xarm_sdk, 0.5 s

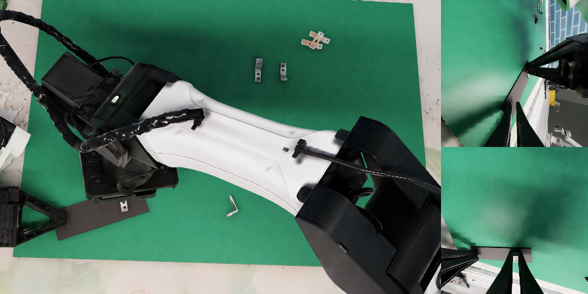R 231 49 24, -5 13 -99, 16 -98 -14, 8. L 196 132 19, 8 -85 -52, -18 -52 83, 6. Camera 1 -3 854, 32 -8 -94, -4 -100 7
right.set_servo_cartesian([231.1, 48.6, 23.8, -171.9, 1.6, 9.6])
right.set_gripper_position(69)
left.set_servo_cartesian([195.8, 131.8, 18.6, 121.9, -11.5, -1.7])
left.set_gripper_position(59)

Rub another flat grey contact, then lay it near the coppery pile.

right.set_servo_cartesian([209.0, 115.8, 23.6, -174.2, 1.5, 10.6])
right.set_gripper_position(0)
left.set_servo_cartesian([185.1, 142.2, -2.4, 127.2, -7.5, -0.6])
left.set_gripper_position(66)
